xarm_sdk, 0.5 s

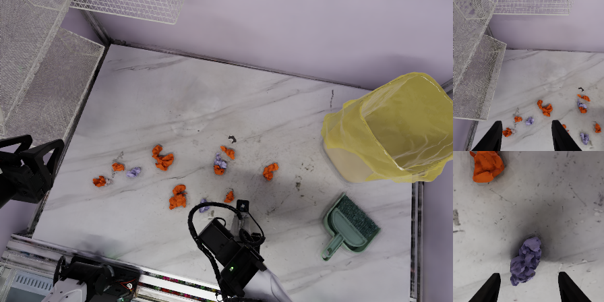R 184 -43 41, 18 0 -98, 12 -99 3, 60. L 279 321 389, 80 5 -59, 6 -100 -1, 46. Camera 234 1 770, 25 6 -97, 22 -98 0
right.set_servo_cartesian([183.8, -42.7, 41.0, 178.5, -10.3, 7.2])
right.set_gripper_position(549)
left.set_servo_cartesian([278.9, 321.0, 389.3, -179.2, -53.5, 2.6])
left.set_gripper_position(423)

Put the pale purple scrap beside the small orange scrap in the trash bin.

right.set_servo_cartesian([191.2, -39.1, 21.8, 179.0, -11.5, 6.7])
right.set_gripper_position(557)
left.set_servo_cartesian([278.9, 320.9, 389.3, -179.3, -53.6, 2.7])
left.set_gripper_position(426)
